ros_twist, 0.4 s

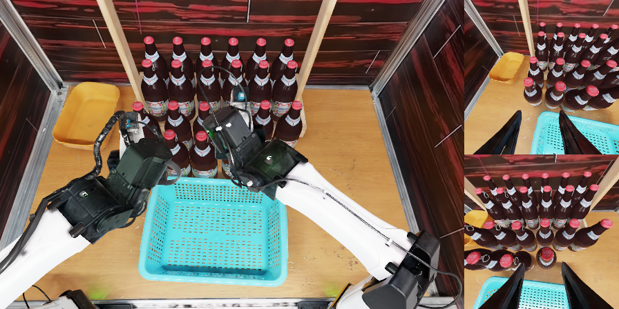R 377 -45 280, 79 5 -61, 4 -100 -3, 56. L 317 156 289, 82 11 -56, 13 -99 -1, 56. Camera -7 -12 867, 48 -4 -88, -1 -100 3

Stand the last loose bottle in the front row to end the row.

right_twist: {linear: {x: -0.032, y: -0.001, z: 0.036}, angular: {x: 0.00, y: -0.02, z: -0.03}}
right_gripper: {position: 0.057}
left_twist: {linear: {x: 0.000, y: 0.000, z: 0.000}, angular: {x: 0.00, y: 0.00, z: 0.00}}
left_gripper: {position: 0.056}
